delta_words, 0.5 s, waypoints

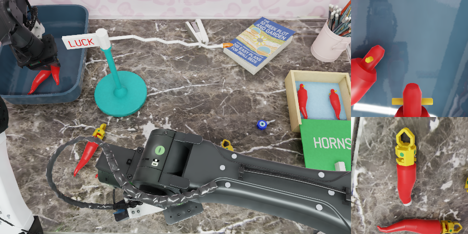R 11 569 118, 12 99 10, -33 -5 94, 45. L -355 647 502, 12 97 20, 95 -18 27, 23. Camera 716, 0 89 46, 100 0 0

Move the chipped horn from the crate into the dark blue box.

R tipaway 0 open 1 L left 4 down 26 near 6 tipnear 2 ccw 1 tipleft 2 open 21
